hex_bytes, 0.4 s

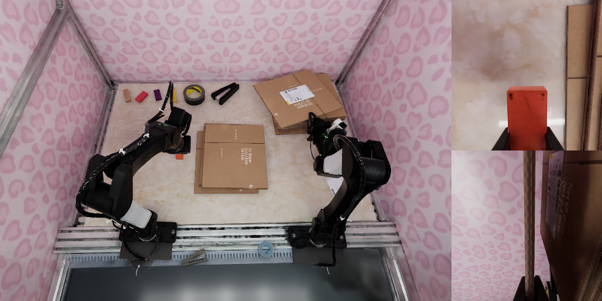R 360 808 600, -16 5 99, -1 100 -6, 6. L -169 856 472, -1 95 32, 100 1 -1, 29. Camera 941, 1 88 48, 100 -1 0

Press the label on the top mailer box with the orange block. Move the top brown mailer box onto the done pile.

8DA8738FC80596F7EBFFF800800800800800800DE7
